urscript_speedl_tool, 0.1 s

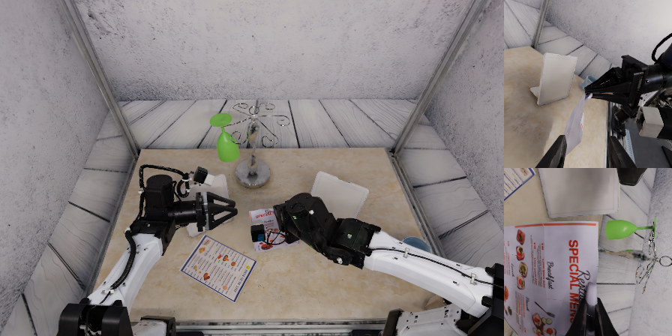R 71 636 407, -43 54 73, -16 -84 52, 8. L -53 618 400, 98 9 17, 19 -50 -84, 38. Camera 903, 0 75 66, 100 0 0

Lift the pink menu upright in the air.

speedl(in_tool([0.000, 0.000, 0.000, 0.00, 0.00, 0.00]), a=5) # right
rq_move(255) # right
speedl(in_tool([0.006, -0.007, 0.000, 0.04, 0.01, 0.05]), a=5) # left
rq_move(149) # left
